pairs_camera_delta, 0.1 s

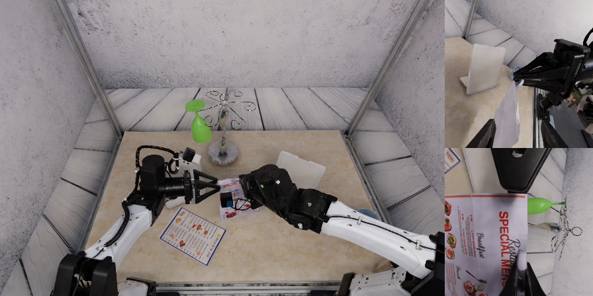R 62 93 738, -47 -23 85, -12 -94 -32, 8. L -24 109 735, 99 -4 16, 17 28 -94, 47. Camera 903, 0 -66 -75

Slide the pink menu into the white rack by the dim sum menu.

R: position x=+0 y=+0 z=+0 rotation rx=+0.1 ry=+0.0 rz=+0.0 grip=-8 | L: position x=+16 y=-7 z=+5 rotation rx=+1.1 ry=-1.0 rz=-1.2 grip=-1
